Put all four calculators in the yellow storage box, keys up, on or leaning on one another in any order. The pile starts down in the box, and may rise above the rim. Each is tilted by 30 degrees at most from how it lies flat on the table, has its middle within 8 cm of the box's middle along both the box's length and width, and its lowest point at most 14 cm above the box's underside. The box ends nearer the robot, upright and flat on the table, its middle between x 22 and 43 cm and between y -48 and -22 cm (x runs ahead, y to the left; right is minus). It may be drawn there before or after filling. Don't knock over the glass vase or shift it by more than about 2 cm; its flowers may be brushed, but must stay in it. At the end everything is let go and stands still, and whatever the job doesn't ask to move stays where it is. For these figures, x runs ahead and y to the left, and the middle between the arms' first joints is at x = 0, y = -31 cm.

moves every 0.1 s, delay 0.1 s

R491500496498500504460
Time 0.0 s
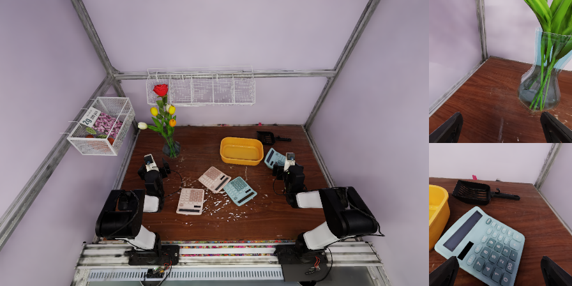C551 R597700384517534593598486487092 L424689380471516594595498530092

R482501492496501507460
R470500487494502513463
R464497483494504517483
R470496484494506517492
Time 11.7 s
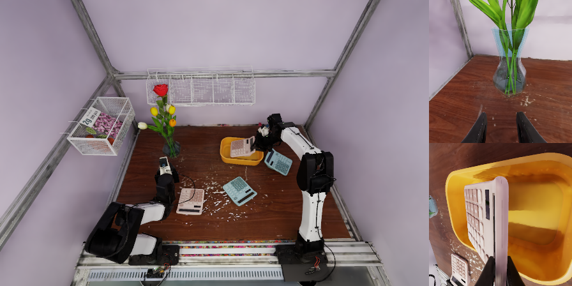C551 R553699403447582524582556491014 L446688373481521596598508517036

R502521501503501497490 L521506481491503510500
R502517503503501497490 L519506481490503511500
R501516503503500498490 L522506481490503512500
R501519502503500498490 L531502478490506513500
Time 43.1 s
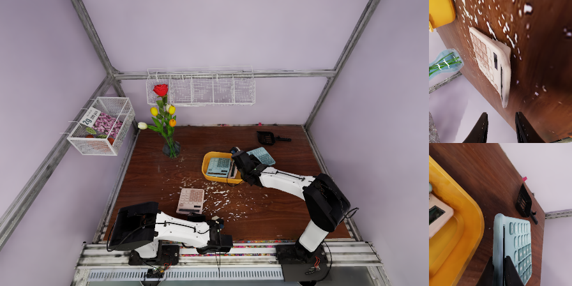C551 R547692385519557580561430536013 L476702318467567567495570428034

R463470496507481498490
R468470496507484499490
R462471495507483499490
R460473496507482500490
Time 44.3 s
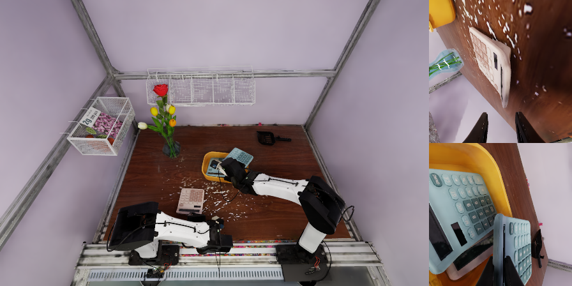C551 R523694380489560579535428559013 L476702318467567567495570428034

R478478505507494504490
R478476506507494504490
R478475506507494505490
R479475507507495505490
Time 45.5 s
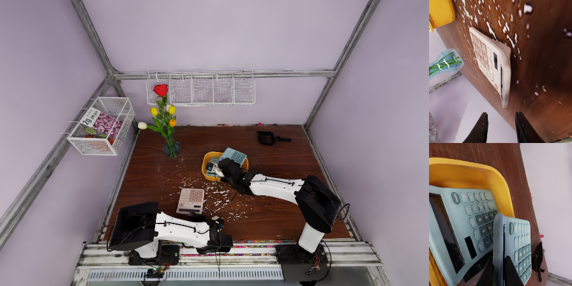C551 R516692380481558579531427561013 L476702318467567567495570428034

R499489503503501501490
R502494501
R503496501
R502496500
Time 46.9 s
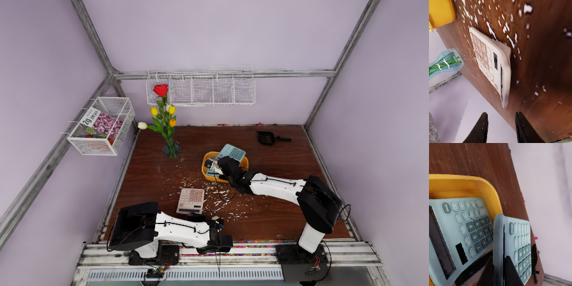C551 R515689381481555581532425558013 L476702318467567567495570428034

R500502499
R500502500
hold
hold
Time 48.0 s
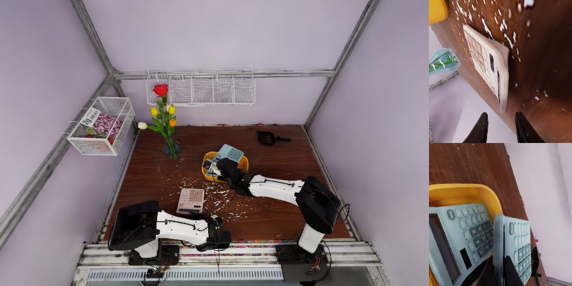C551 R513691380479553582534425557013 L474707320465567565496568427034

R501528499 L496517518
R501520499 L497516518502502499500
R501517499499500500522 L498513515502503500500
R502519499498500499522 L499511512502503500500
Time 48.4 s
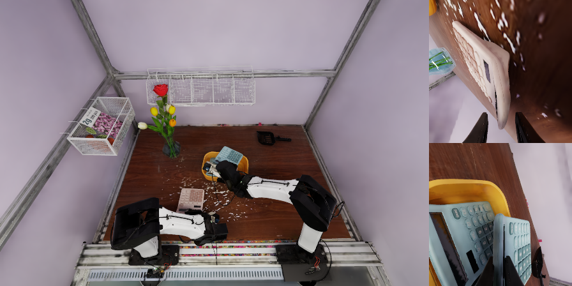C551 R513693380479553582534425557014 L471711324464568564497568427034

R502520498498500498518 L501507509502503500492
R503522498497500498500 L500505506502503500492
R504517493497500497500 L499503504502502501470
R505509489497500498500 L498502503502502501474
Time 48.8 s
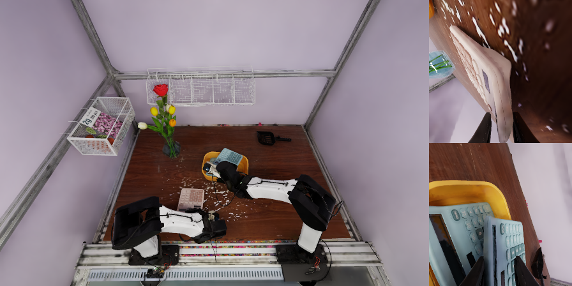C551 R513696380479553582534425557034 L472713327466567566496569428014

R507492482 L498502502501501501487
R510479475498501501500 L497502501501501501487
R521468476498503502540 L498498501502501500487
R530463481498505504540 L499494500502502499490
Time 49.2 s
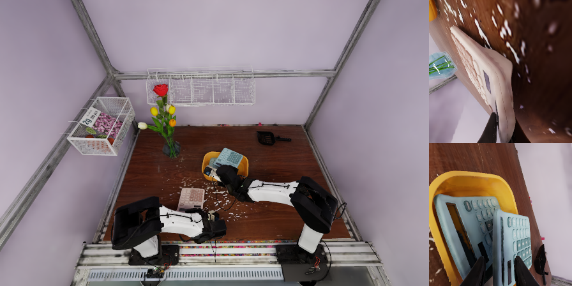C551 R514693374478553582535426557053 L472713327467567567496570428014

R534471487497506502539 L500492499
R540484495495506500520 L504484500503503498490
R545493503494506499510 L506478500505503497490
R551497509493507499500 L508472501506504497490
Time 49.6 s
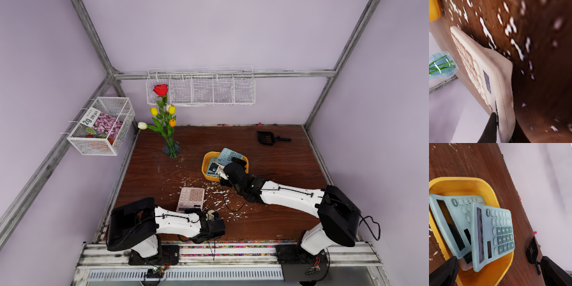C551 R524682373481551584542427554092 L472711327470567568497570429014

R548497511493505499500 L513465505508506496490
R543497512494503500500 L516459510509506495490
R540499513495501500500 L519455513510507496490
R527503506495499499500 L515464511509506498490
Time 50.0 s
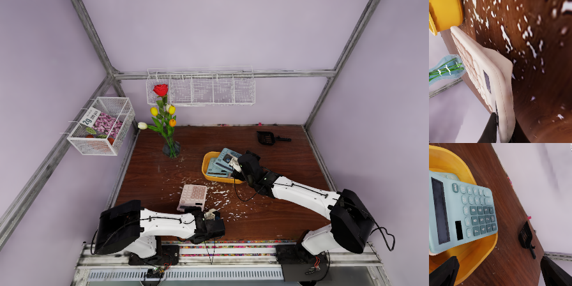C551 R538680379488553584548429552092 L475704327476566571498573431014

R525503507496498498500 L516466515509506499490
R527503511496499498500 L518465519508507500490
R533502515496499498500 L524458524509508498490
R527500511497500499500 L521464520509506497490
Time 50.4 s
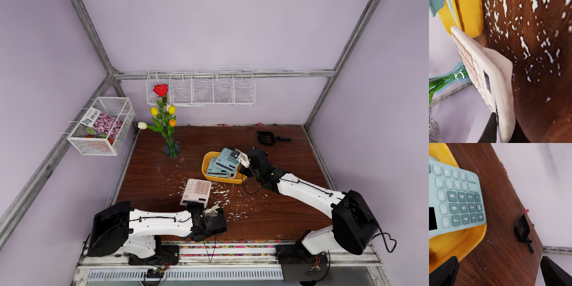C551 R548681383492555583550430551092 L479696330481564575494575434014

R523500512498498499500 L523466523508506497490
R523500514499498499500 L525468526507506499490
R528500520499499498500 L530464532507507497490
R523500516 L527470525507506496490
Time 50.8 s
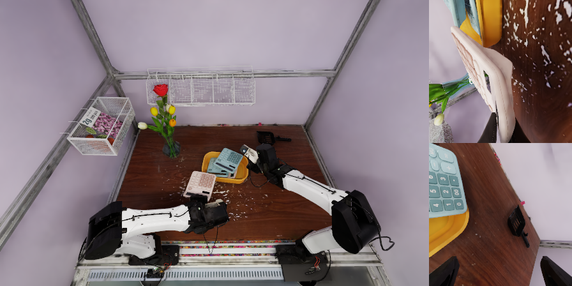C551 R558681388496556583551430549092 L483689336485561578490577437014

R520502518500499498500 L529473527506507497490
R520500521501498498500 L530475530505507499490
R526500527502499497500 L535472537505507498490
R521497522 L532477528504506496490
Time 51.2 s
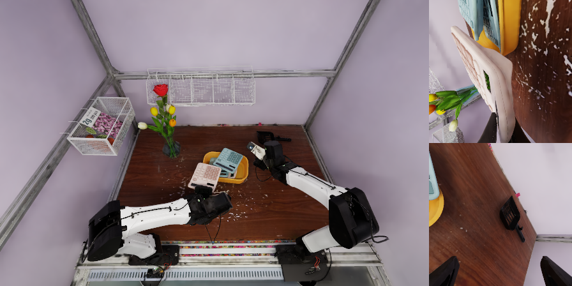C551 R568684394502556583551429548092 L488683344487559580485578440014

R514494519502498498500 L533480529502508497490
R509492516502497499500 L535482533501508498490
R510493517502497499500 L538481540500508498490
R508495513502498499500 L541482543499509498490
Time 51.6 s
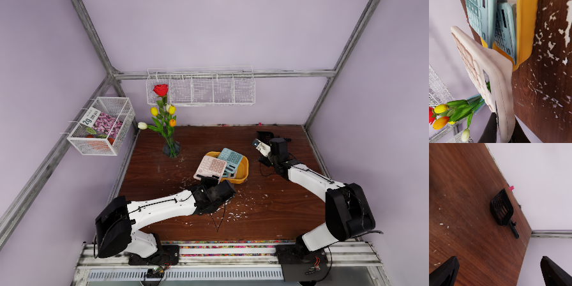C551 R575684398506555583551427545092 L494680353489559580478577440014

R503496509501497500500 L541484543498510499490
R497495506501496500500 L541487542498511500490
R496495505500496501500 L539493540497510500490
R497496504500496501500 L535496536497510500490
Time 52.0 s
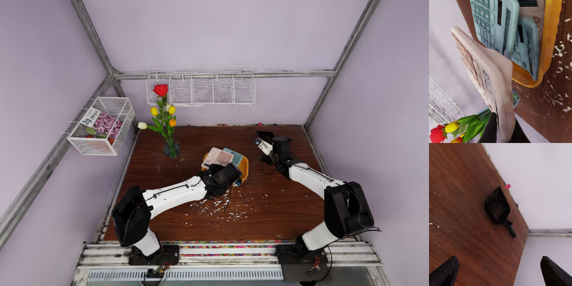C551 R577684400507554584550425544092 L503679366490563577468571437014

R497496504500497501500 L532497532498508499490
R498497503 L528496527498507499490
R498499502 L526494523499506497490
L522494519500505497490
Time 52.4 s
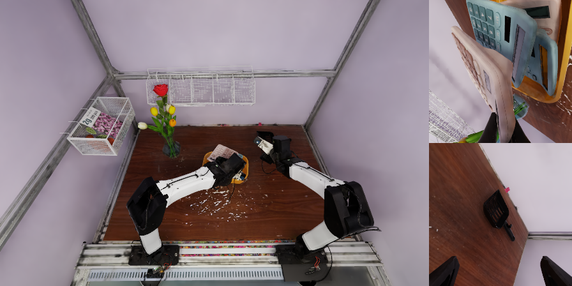C551 R576683402505553584550426544092 L508682373491566574461566436014

R501502499 L518495516501504496490
R501502498 L517496514501503496490
R501502498 L517496515501502495490
R501501499 L518494515502502494490
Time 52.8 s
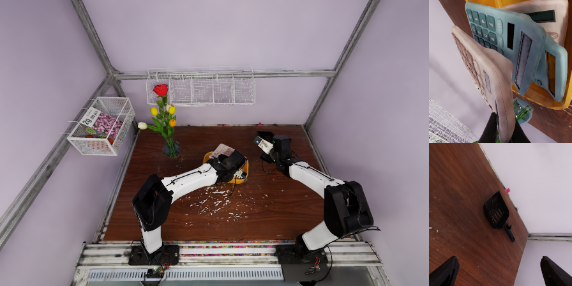C551 R576683402504554584550426545092 L510683376491568573458564436013

R500501499 L518494515502502494490
L517494514502501494490
L517492512503501494490
L515491510503501494490
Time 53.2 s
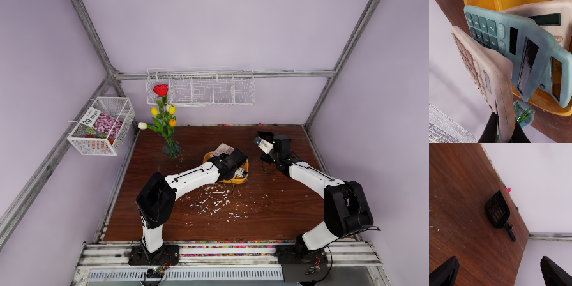C551 R576683401504554584550426546092 L511685379491569572457563435013

L514490508503501494490
L514490508503501493490
L514490508503501493490
L514490508503501493490
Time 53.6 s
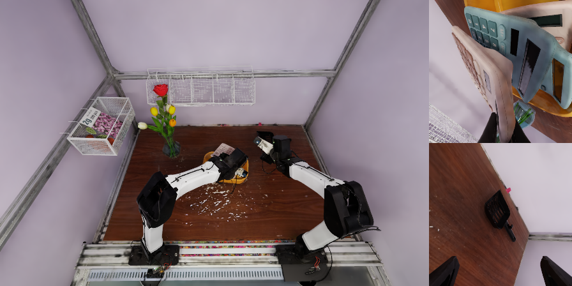C551 R576683401504554584550426546092 L511684379492569572457563435013

L512491508503500494490
L509494506503500495490
L506497504502500497490
L503499501
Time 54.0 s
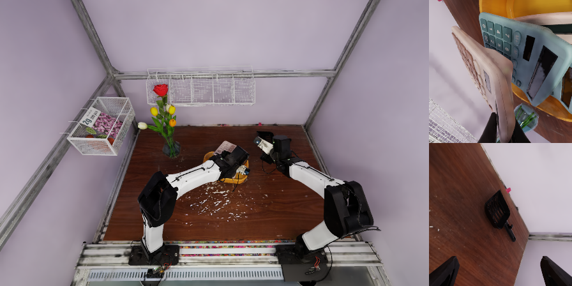C551 R576683401504554584550426546092 L514682381495567574459566437013

hold
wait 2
L500507499498499500490
L500513498497497501490
L500521498496497501490
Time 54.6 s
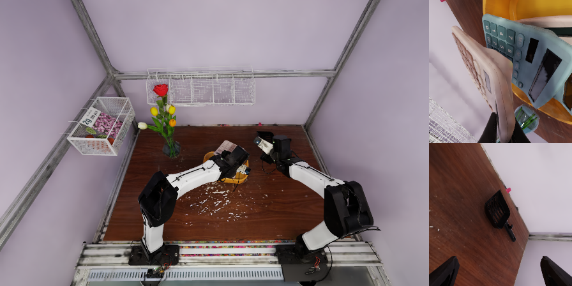C551 R576683401504554584550426546092 L515683381495568574460566437013

L499525497497497501490
L497521497498498501490
L497518497
L496514497
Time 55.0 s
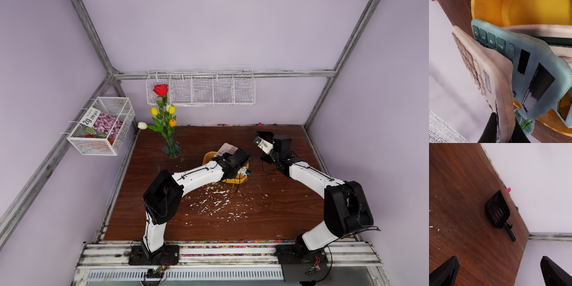C551 R576683401504554584550426546092 L515688381494569572461565435013

L496512497
L496510497498499501521
L495509496498499502521
L495510496498500502517
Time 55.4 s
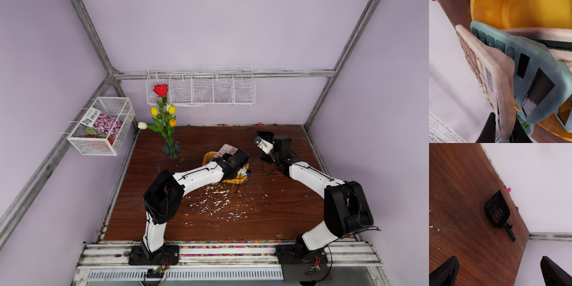C551 R576683401504554584550426545092 L516689382495568573462566435025

L494511495497500503500
L494506491497500503500
L495500488497500503500
L495488481498500502500
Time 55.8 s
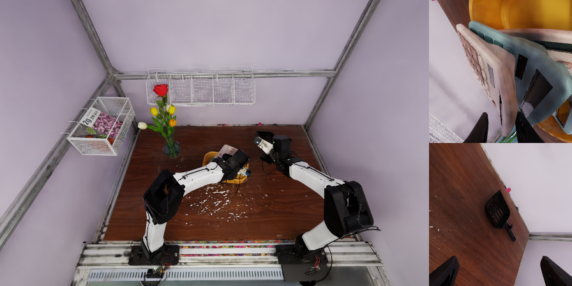C551 R576683401504554584550426545092 L515690381494569572463566434033

L496478474
L488464465499500502540
L479453461500500501540
L471455465501499501539
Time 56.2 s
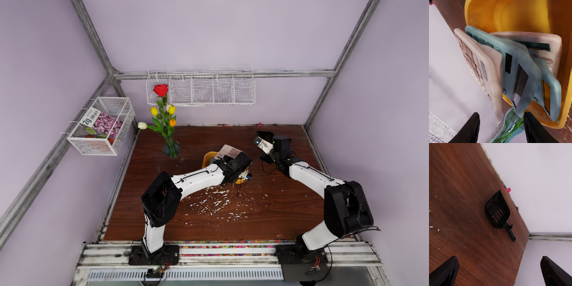C551 R576683401504554584550426545092 L515684373495570571462564434072

L467465470500499502519
L474483479499499504510
L483495486498499505500
L490500491498500504500
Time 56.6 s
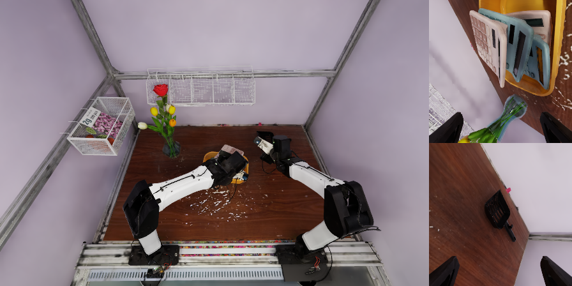C551 R576683401504554584550426545092 L509675368495569572463566434091

L493499493499500503500
L494498494
L494498494
L495497495
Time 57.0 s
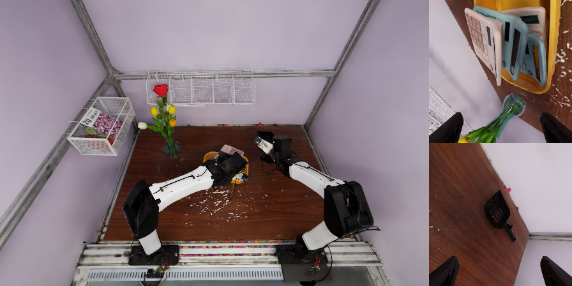C551 R576683401504554584550426545092 L508676367493570571462564433091

L496496496
L497495498
L499497499
hold
